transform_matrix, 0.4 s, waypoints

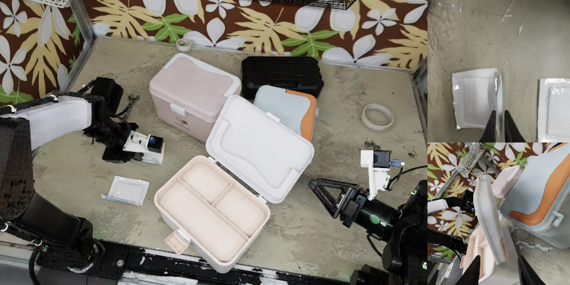R 177 -178 194, 52 83 -20, 47 -48 -74, 48. L 262 246 44, 11 -32 -94, -99 4 -13, 12. Camera -104 -12 755, 52 8 -85, 16 -99 0
right matrix: 0.713 0.473 0.517 0.177 -0.286 -0.477 0.831 -0.178 0.640 -0.741 -0.204 0.194; gripper: 0.048
left matrix: -0.074 -0.991 0.111 0.262 -0.947 0.035 -0.319 0.246 0.312 -0.129 -0.941 0.044; gripper: 0.012

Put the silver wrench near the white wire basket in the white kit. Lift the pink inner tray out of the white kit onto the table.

right matrix: 0.812 0.383 0.441 0.138 -0.153 -0.589 0.794 -0.162 0.563 -0.712 -0.420 0.209; gripper: 0.030
left matrix: -0.027 -0.992 0.122 0.265 -0.949 -0.013 -0.315 0.249 0.314 -0.124 -0.941 0.075; gripper: 0.034
